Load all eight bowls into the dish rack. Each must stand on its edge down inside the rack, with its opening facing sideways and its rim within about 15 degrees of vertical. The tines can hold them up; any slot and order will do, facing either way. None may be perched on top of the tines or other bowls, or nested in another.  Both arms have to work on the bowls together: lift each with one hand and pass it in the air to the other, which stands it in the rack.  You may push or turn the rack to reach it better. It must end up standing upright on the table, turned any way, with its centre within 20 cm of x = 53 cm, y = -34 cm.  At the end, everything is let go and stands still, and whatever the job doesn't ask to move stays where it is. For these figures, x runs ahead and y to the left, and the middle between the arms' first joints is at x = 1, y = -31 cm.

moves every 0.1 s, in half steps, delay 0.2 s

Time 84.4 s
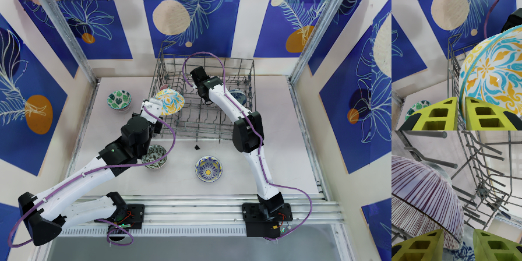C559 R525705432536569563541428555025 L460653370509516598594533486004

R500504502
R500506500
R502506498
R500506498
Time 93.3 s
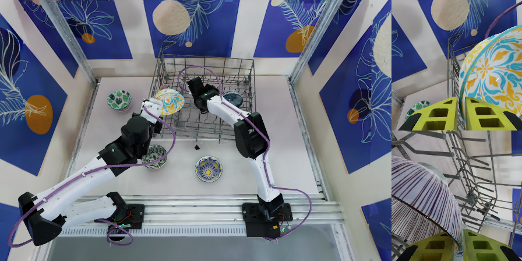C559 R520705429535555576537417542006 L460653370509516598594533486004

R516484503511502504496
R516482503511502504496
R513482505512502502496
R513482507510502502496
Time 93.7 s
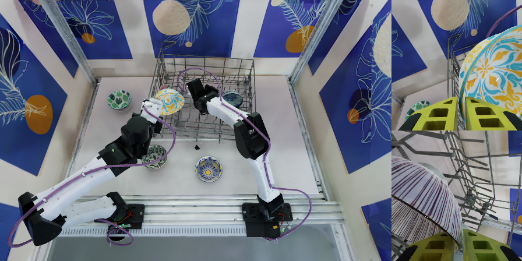C559 R520705429535552578537416540006 L460653370509516598594533486004

R513486505508502501496
R514490501506502501496
R511496504
R513498507
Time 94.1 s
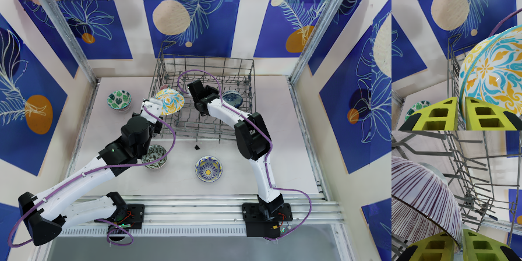C559 R520705428534551579536416539006 L460653370509516598594533486004

R513500507
R513498507
R511498506
R511498506
R513498507
R513498507
R511498506
R511498506
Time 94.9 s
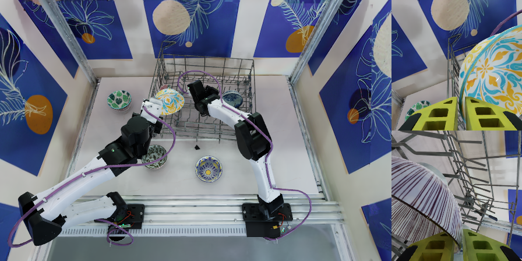C559 R520705428534551579536415539006 L460653370509516598594533486004

R511498506
R511498504
R509498504
R506498503
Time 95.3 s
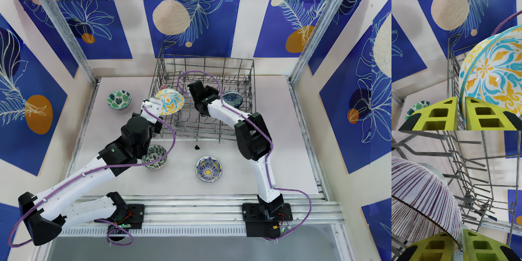C559 R520705429534550579536415538006 L460653370509516598594533486004

R506498503
R506498503
R506500503
R506498503
R506498503
R504498503
R504500503
R504500503
R504500501
R504498501
R502498500500500500514
R500498500500500500514
R500498500500500500511
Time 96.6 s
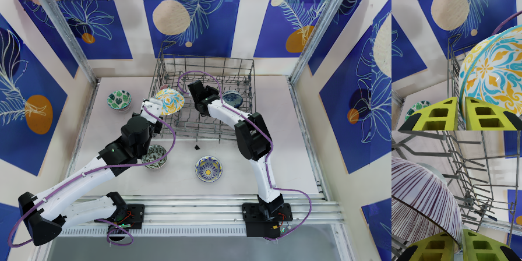C559 R520705429534550580537415538006 L460653370509516598594533486004

R494498499
R493490472498498498500
R496482448496498497500
R499466443
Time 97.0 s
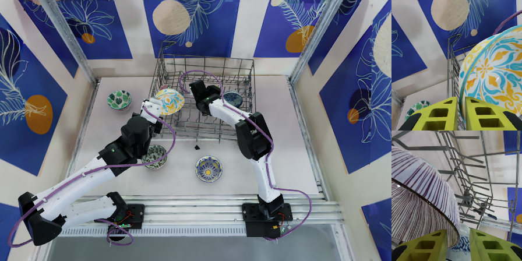C559 R522705429535550579537415538018 L460653370509516598594533486004

R493436450500500500500
R489430453497498506500
R480434454492496511500
R460418444490488533500
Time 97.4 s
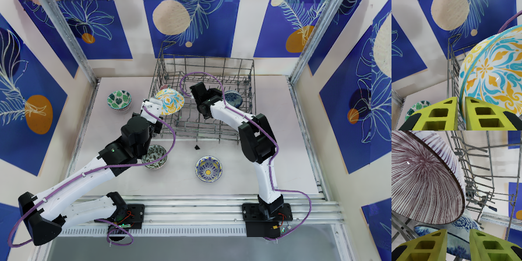C559 R524703422536553577535416542018 L460653370509516598594533486004

R439398437488480555500
R431388424486478573500 L507500505
R428388417485478581500 L512500510502500498497
R428406405476478583500 L521502516
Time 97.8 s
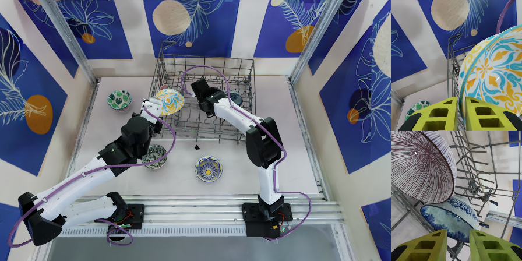C559 R521693415523563574545426549018 L460653370509516598594533486004

R430426399471476580500 L525502519
R435434390465476579500 L528500522
R439432383463478576500 L533498520503500494497
R453428383464480571500 L533496520505500495497
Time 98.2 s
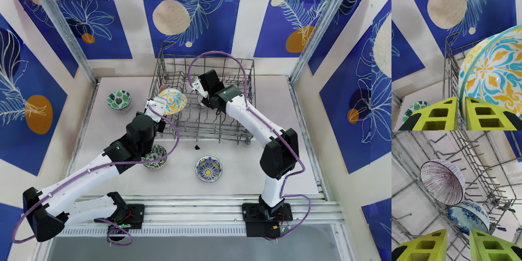C559 R515681404495572570561447559018 L462655373509517598593534486004

R464430387466484563500 L533496519505500495497
R471440405472486550500 L529496518505498495497
R477450418478488541500 L526494515505498495497
R481462441484490530500 L522492514505498495497
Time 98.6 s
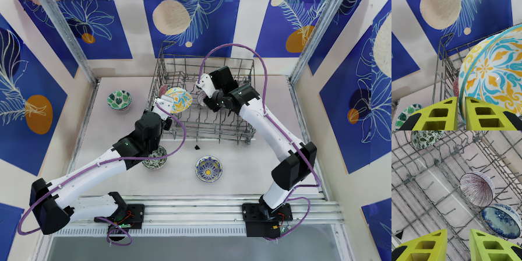C559 R511670389468574559569475568018 L468657376510518598593534484004

R484470456490492522500 L518492514505496495497
R487482471493494515500 L514492511505496495497
R486488477494494511500 L514494511503496494497
R487490481494496509500 L509494508503496494497
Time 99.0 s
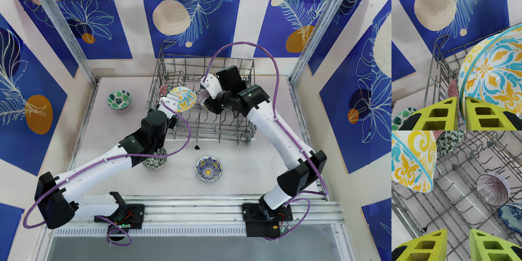C559 R511665382458573554569487571018 L472658379511518598593534484004

R489490484496496509500 L507492507503496496497
R488488486496496509500 L505492505505496497497
R488488486498496510500 L505492505505496497497
R490488488499496508500 L505494505505496497497
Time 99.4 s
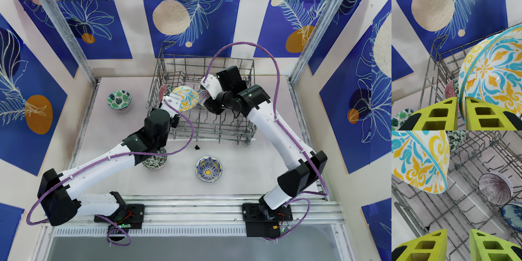C559 R510665382457573552569489572018 L473659380511518598593534483004

R492488490 L504496503
R493492495 L502494502
R494496497 L500492502
L500494502
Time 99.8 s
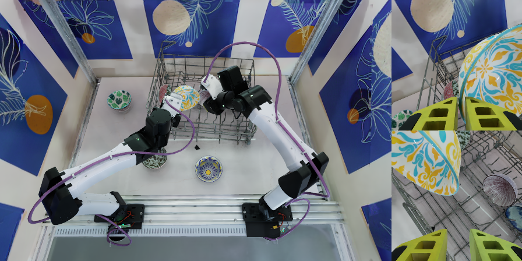C559 R509664380454573551568492573018 L474659380511518598593533483004

L500494502
L500494502
L498494502
L498494500
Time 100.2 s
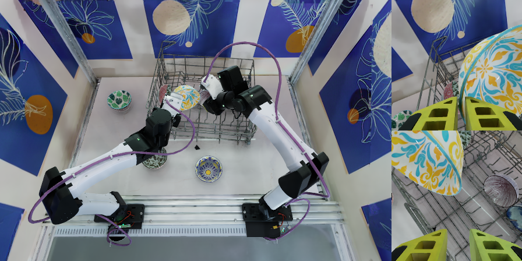C559 R509664380453572551568493573018 L475659380511517598593533484004

L498496500
hold
hold
hold
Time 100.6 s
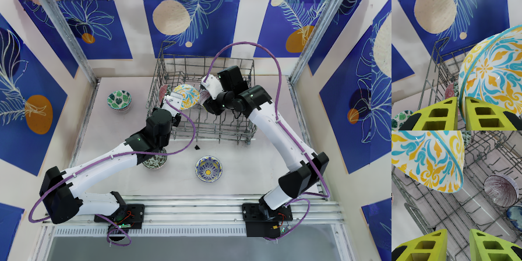C559 R509664380453572551568493573018 L474658380509516598593533486004

hold
R490504512496502497522
R481512525493502495522
R468514541493502495512
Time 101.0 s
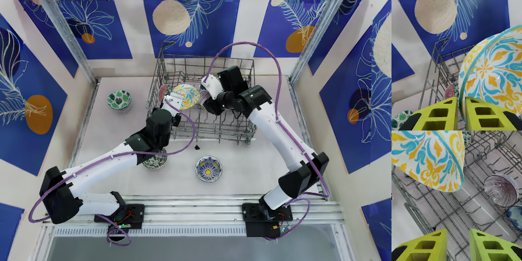C559 R509663380453572551568493573023 L474658380509516598594532486004

R458530549491502492500
R457536545491502492500
R456528538493502495500
R466520530495502495500
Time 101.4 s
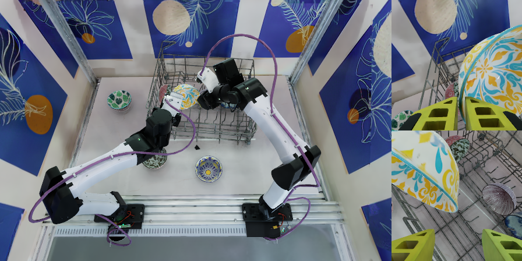C559 R504661386453572550568494573040 L474658380509516598594532486004

R475518524
R485526515497502495500
R492532511495502493500
R492534509495502493500
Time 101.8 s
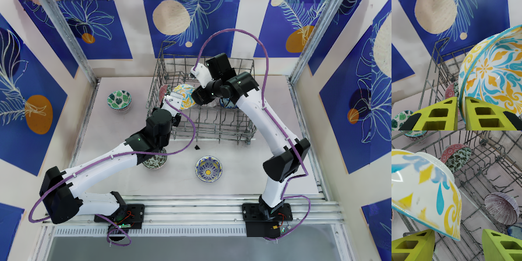C559 R500660389452572551568494573040 L474658380509516598594532486004

R492534509495502493500
R492534509495502493500
R492534509495502493500
R494532509495500495500
R497526507495500495500
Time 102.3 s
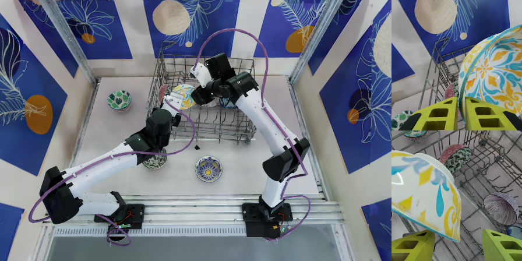C559 R500660389453572551568494573040 L474658380509516598594532486004

R499516504
R500508502
R502502500
R500500498
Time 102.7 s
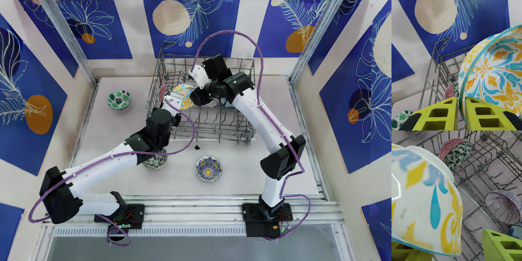C559 R499664391454574549568494573040 L474658380509516598594532486004

hold
R500500498500500500460
R500500498500500500460
R500500498500500500483
R502498500500500502495 L498504500
